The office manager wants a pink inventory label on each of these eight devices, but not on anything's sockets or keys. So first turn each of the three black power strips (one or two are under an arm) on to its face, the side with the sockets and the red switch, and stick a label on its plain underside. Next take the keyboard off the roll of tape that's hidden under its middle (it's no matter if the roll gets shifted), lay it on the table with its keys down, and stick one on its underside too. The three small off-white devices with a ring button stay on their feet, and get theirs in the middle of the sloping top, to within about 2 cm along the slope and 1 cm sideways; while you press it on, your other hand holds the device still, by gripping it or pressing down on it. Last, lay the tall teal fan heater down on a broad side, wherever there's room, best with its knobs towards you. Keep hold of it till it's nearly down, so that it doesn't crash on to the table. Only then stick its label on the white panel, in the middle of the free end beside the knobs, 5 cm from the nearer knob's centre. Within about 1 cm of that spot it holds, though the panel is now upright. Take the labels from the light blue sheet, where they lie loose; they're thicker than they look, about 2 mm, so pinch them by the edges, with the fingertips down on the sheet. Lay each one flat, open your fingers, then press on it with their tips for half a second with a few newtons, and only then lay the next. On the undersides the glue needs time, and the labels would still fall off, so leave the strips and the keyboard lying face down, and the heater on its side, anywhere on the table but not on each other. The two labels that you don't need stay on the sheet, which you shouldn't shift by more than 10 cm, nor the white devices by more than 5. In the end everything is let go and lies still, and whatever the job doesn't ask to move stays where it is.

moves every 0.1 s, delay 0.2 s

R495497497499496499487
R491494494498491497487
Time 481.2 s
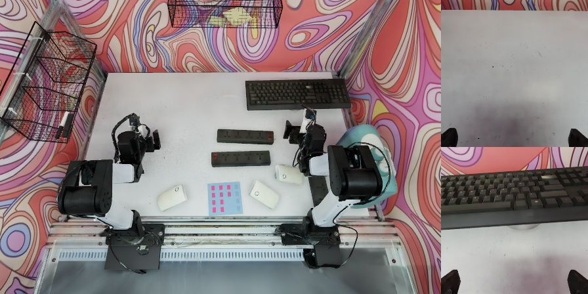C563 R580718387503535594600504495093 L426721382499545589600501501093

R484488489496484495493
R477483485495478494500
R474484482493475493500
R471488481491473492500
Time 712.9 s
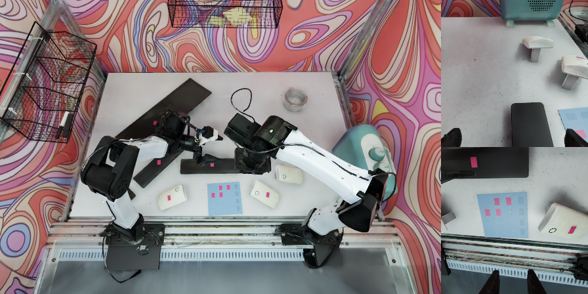C563 R519688323486599505599514498024 L502712356594535497497499400086

R487531506499496494500 L471499525499491499500
R490528504498496494500 L477499521500493499500
R494533503498497495500 L479498521500493499500
R496535503499497496500 L478499523500493499500
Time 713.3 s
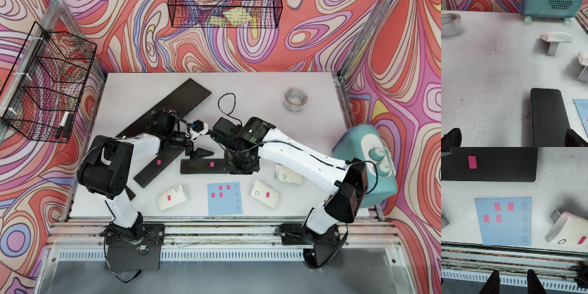C563 R514696325491600503600509500024 L493712363593536506507498400086

R496542502499497496500 L472500530499490499500
R496534501499497497500 L476502524499492499500
R494534502500497497500 L477506523497492499500
R494535503500497498500 L476508525496491500500
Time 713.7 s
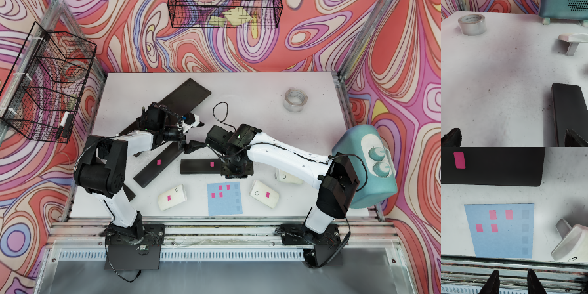C563 R512707326496600501600504502024 L486710371592535516516501401086

R494542503499496497500 L471507532497489500500
R497534502499497497500 L477506525497491500500
R497531502500497498500 L487509514497495500500
R497526502500497499500 L495510506497498500500
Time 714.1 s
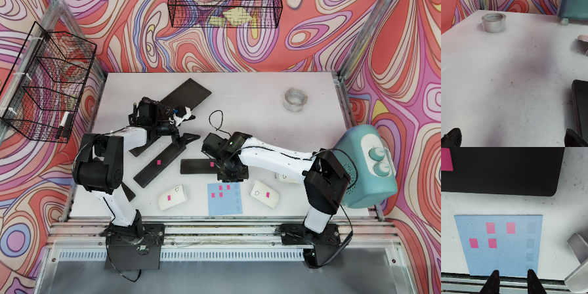C563 R510718326498600500600502503024 L479709379591534524525501403086

R499527501500497498500 L497511504497498500500
R500526500499498497500 L497510504497498500500
R501520499499498497500 L497509504497498500500
R502516499499498497500 L497510504497499500500
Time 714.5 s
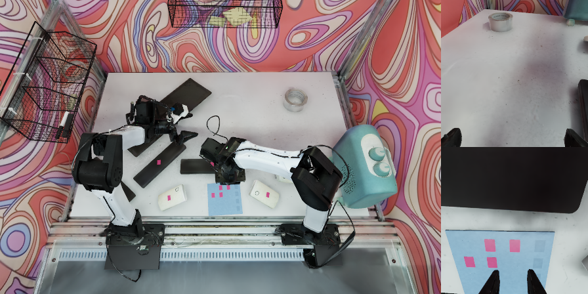C563 R508726327498600501600502505024 L477709381590534526527500404086

R504514498499498497500 L497508503
R506514497499498497500 L498504503
R507515496498498497500 L499500502
R507514496498498497500
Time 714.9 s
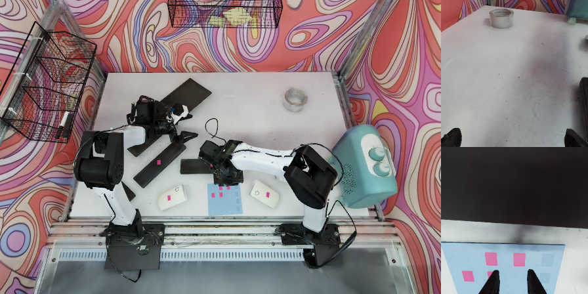C563 R507730328497600501600503505024 L477711381590535526528498404086

R506514497498499497500
R506513497498499497500
R506510496498499497500
R507507496498499497500
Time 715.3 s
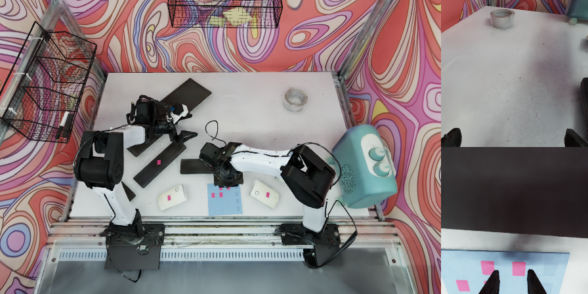C563 R507733328497600502600503505024 L477711382590535526528498404086

R507505496498499496500
R508505496498499496500
R508505495498499496500
R508504496498499496500
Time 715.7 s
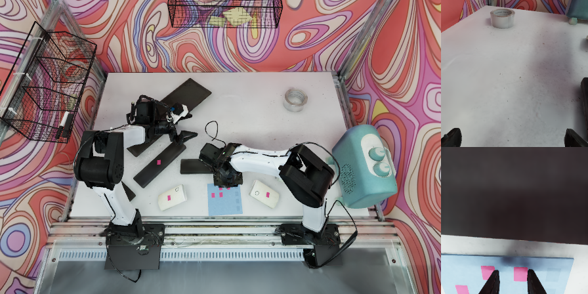C563 R507734328497600502600503505024 L477711382590535526528498404086

R508504496498499496500
R507503496498499497500
R506502496498499497500
R504501497
R502500499
hold
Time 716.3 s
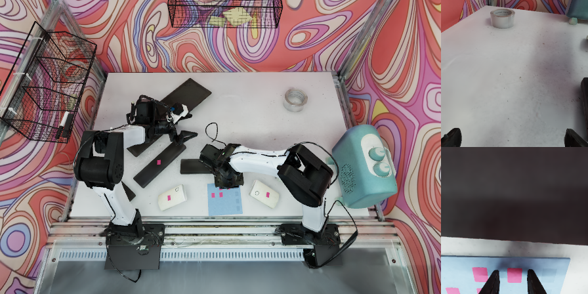C563 R508736327500600500600500506024 L477711382590535526528498404086

hold
hold
R499499501
R499499501
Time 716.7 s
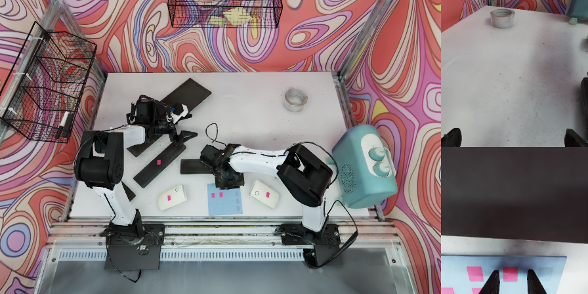C563 R509736327501600499600499507024 L477711382590535526528498404086

R498499501
R498499501
R498499501
R499499501
R498499501
R499499501
R499499501
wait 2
R499493501
R499487501
R499488500
R501491500
R502494499
R502495499
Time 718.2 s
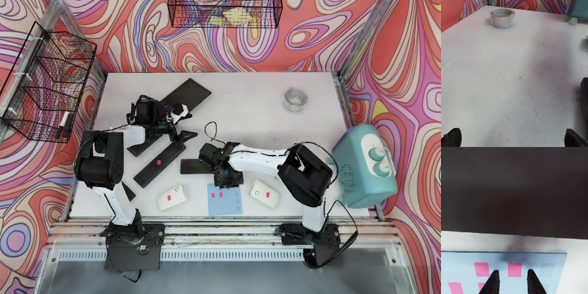C563 R508734327501600499600499507024 L477711382590535526528498404086

R500495498
R499496498
R499499498
R498502498
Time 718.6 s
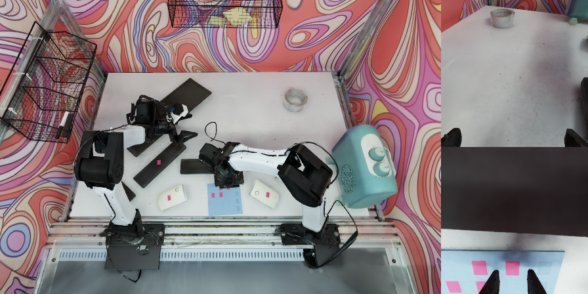C563 R508734327502600499600499507024 L477711382590535526528498404086

R498505498
R498506498
R499506498
R500506497
R501506497
R501506497
R501506497
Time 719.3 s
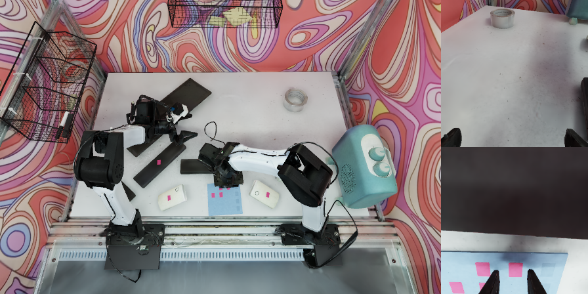C563 R508734327500600500600500507024 L477711382590535526528498404086

R501505497
R501503498
hold
hold
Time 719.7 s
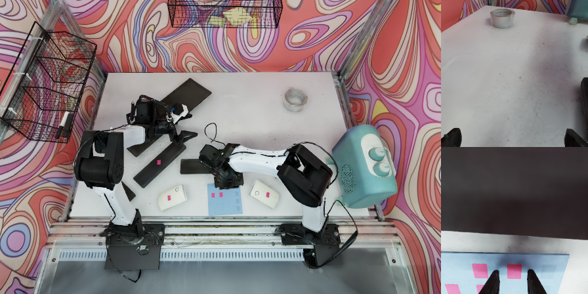C563 R508735327501600500600499507024 L477711382590535526528498404086

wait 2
R501503499
R503506498
R502508498
R501507499
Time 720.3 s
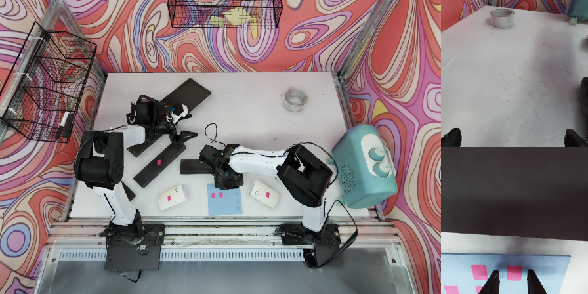C563 R508736327501600500600499507024 L477711382590535526528498404086

R501505499
R501505499
R501504499
R501503499
R501502499
R501501499
R501500499500499500491
R501500499500499500491
R502500499500499500495
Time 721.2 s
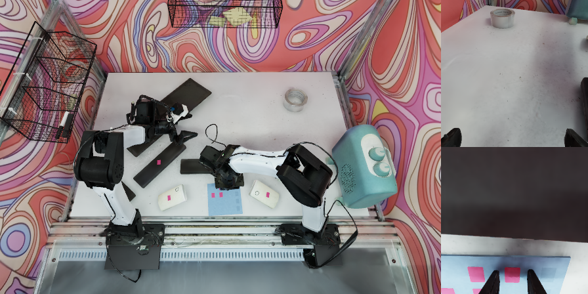C563 R508736326500600500600500507023 L477711382590535526528498404086

R503500499
R504500499
R503500499
R503499499500500499484
R503499499500500499484
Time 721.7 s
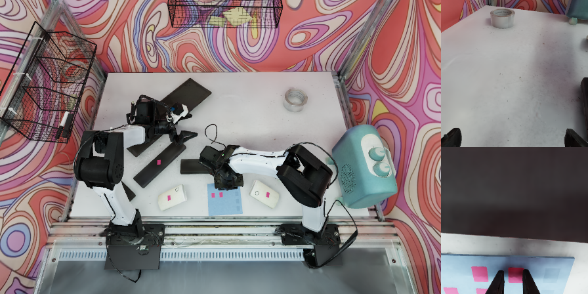C563 R508736326499600500600501507016 L477711382590535526528498404086

R503499500500500499491
R503499500500500499491
R502499499500500499491
R502499499
R502499500
R502499500
R502499500
R500500500
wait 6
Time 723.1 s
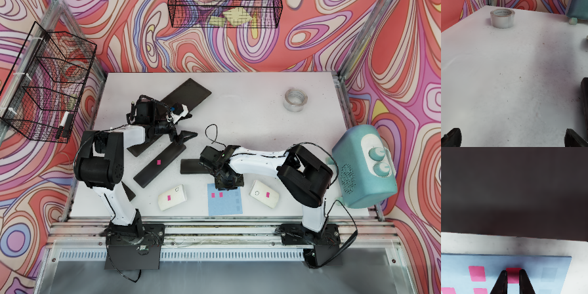C563 R508736326500600500600500507011 L477711382590535526528498404086

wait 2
R498500501
R497500501
R496500501
R496500501
R496500502
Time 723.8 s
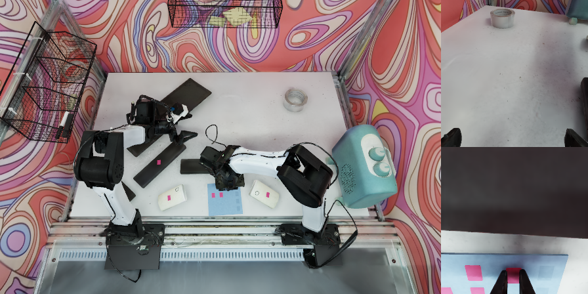C563 R509736326502600500600498507011 L477711382590535526528498404086

R496500502
R496500502
R497500501
R498500501
R498500501
R498500501
R498500501
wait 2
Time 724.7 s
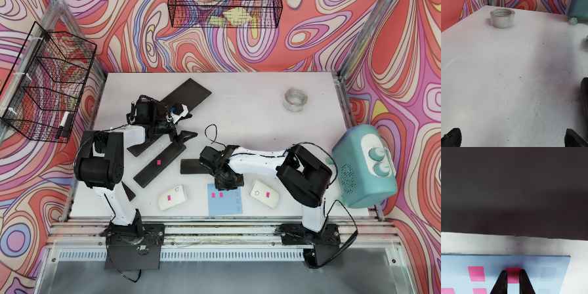C563 R508736326501600500600499507011 L477711382590535526528498404086

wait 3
R501491499
R501481500499501501491
R507469504498505502491
R514459508497510503491
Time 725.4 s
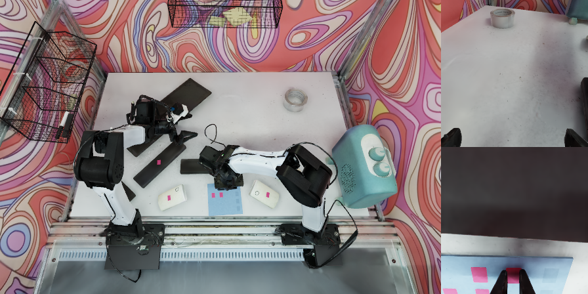C563 R508736327501600500600499507011 L477711382590535526528498404086

R517459507498511503491
R525462510497517503491
R530467510495520503491
R535470511493524503491 L505487497500500501500
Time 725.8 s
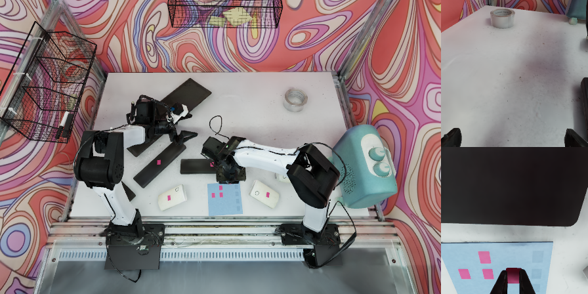C563 R510727330498600499600502500011 L477711382590535526528498404086

R538470512493526504491 L510474494500501502500
R532473506493523504491 L514460492
R527476501494519504491 L517449491502501503500
R524479499494517504491 L518448490502501503500
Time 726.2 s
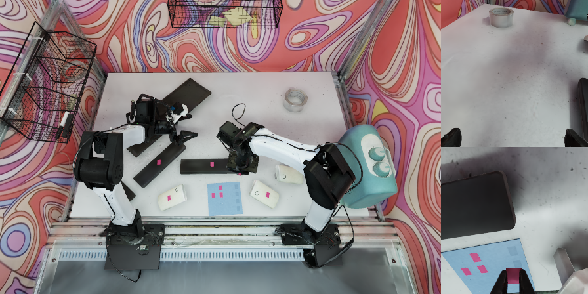C563 R520720335494600495597505476011 L477709381590535525528496404086

R518483497496513503491 L512464492500500503500
R518484496496513503491 L511469491498499504500
R520483496496514503491 L511469490497499505500
R523482497495516503491 L515460488498499505500
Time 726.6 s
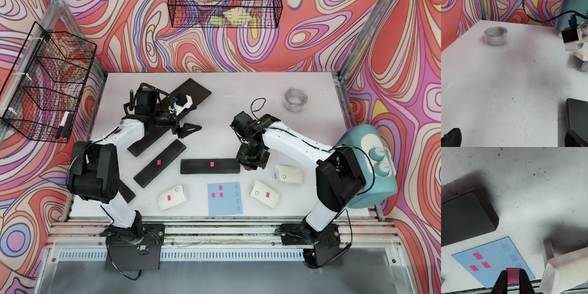C563 R526715337489599493591508460011 L482694379591535523524500403086

R520485496496513503491 L511463490500499504500
R520486494495513503491 L514467487500499504500
R520485493495514503491 L518471485498500505500
R523484493495516504491 L524468482498500506500
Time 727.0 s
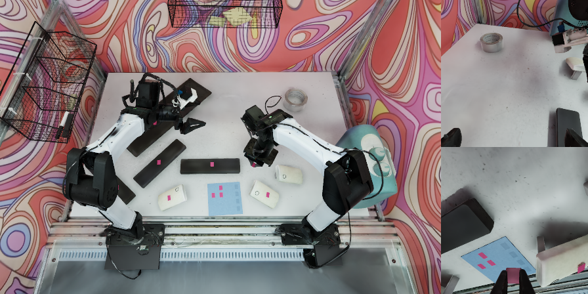C563 R531711339484599493585509447011 L487684376590537521523500403086

R520487492496513503491 L518472486500500505500
R519489491495513503491 L519478483500499505500
R520491490494513503491 L524487481499500506500
R522491491494515503491 L532489477499501507500
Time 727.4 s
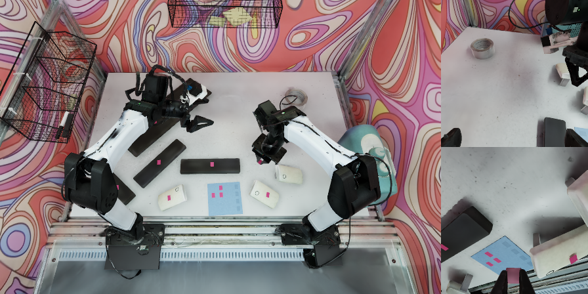C563 R536708340480598493576511436011 L494676372590541517519499402086

R519492491495512502491 L526488482501500505500
R518494491495512503491 L524491485502499506500
R520497490495514503491 L525494484501499506500
R524499491494516504491 L531493482502500506500
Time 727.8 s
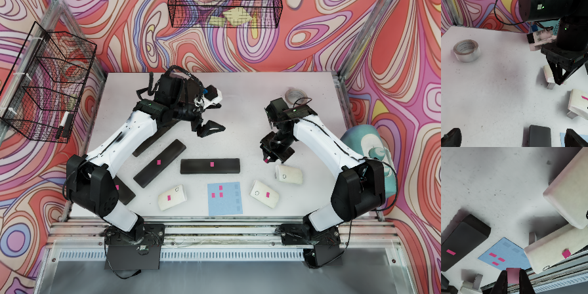C563 R542706340476597493567511426011 L505674364588546511513497401086

R519498491495513503491 L527494485502500505500
R517499492496512503491 L526499487501499506500
R518503492495513503491 L528502488500499507500
R522505492495515504491 L534504485500499507500
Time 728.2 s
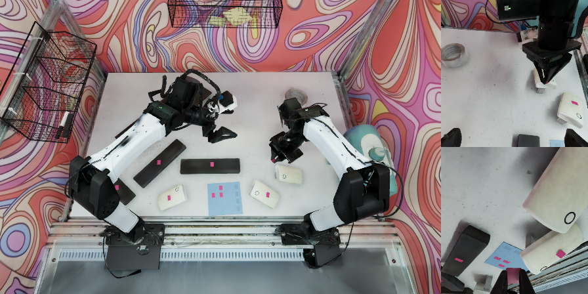C563 R548706340473596493555509417011 L514672357587549507509499400086

R519503494496512503491 L527503487500499506500
R516503494497512504491 L526507488501499506500
R516503494498513504491 L527510489501499506500
R519505493497515505491 L532514487501499507500
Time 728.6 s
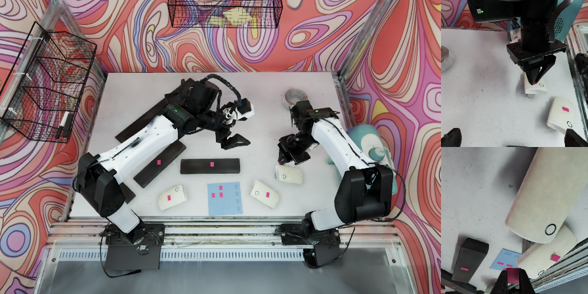C563 R555709340470595492543506410011 L524673350584554503505498400086

R516503495498512504491 L526511489501499506500
R514503495499512504491 L521517492501499505500
R514504494499513505491 L519524494502498504500
R517505492498515505491 L521531494502498503500
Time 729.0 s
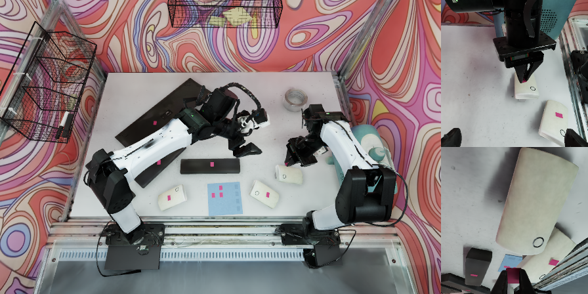C563 R561711339466594493530504405011 L533678344581559499501497400086

R513502494499512504491 L518528495503498502500
R511503494499512504491 L517533495502499502500
R511505493499513505491 L516534499503498501500
R513508491498515505491 L517539498503498501500
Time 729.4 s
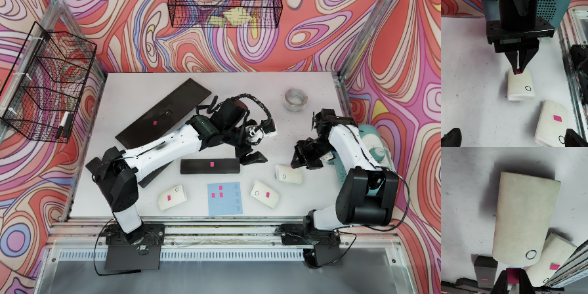C563 R566713338462593496517502402011 L538686341578562498500496400086

R510506493499512504491 L515533498503499501500
R503508495500509504491 L515532498504499501500
R498512496501507503491 L516531499504499500500
R496516495501507503491 L518538496504499500500
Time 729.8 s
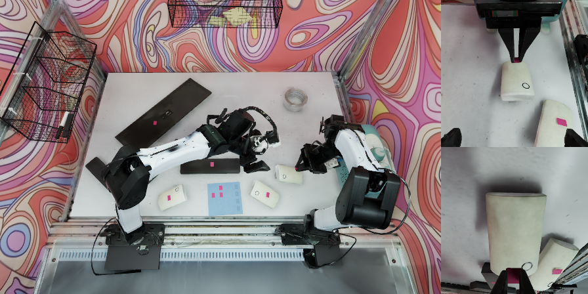C563 R570716336459591498504500400011 L541698339577564496499496400086

R496511497501506503491 L514532497503499501500
R498504500502504502491 L513529498503498500500
R499499501502503501491 L512523501504498499500
R499498499501503501491 L512522501504498499500
